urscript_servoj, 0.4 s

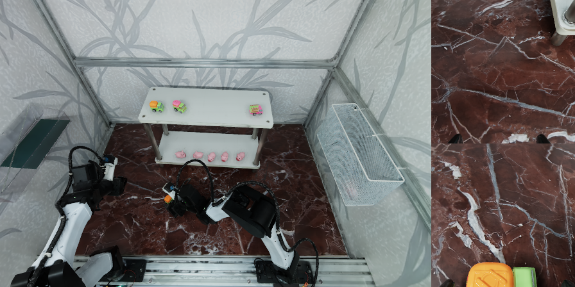R joints 58 121 56 34 -3 -2, 274 141 21, 41 75 -52, 87 -49 -1, 75. L joints 16 60 39 -27 14 15, 298 342 138, 69 -6 -72, -9 -100 0, 52. Camera -110 -52 894, 62 0 -78, 1 -100 0
servoj([1.0080, 2.1073, 0.9820, 0.5962, -0.0502, -0.0286]) # right
rq_move(45) # right
servoj([0.2799, 1.0457, 0.6848, -0.4742, 0.2395, 0.2561]) # left
rq_move(108) # left

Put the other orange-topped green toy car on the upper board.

servoj([1.0073, 2.1284, 1.0022, 0.6192, -0.0491, -0.0332]) # right
rq_move(76) # right
servoj([0.2799, 1.0459, 0.6848, -0.4742, 0.2378, 0.2561]) # left
rq_move(107) # left
